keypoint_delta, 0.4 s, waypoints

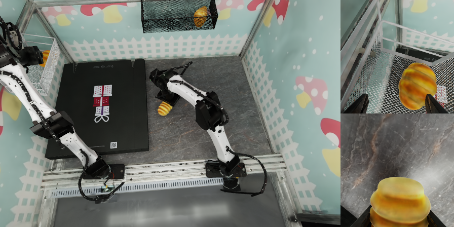R 10 889 530, 9 99 14, 84 -1 -54, 58. L -567 573 554, -26 66 71, 96 8 28, 72. Camera 965, 1 89 46, 100 -1 0

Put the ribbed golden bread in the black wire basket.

R500431483539469566539461594 L500500500504500501496500499
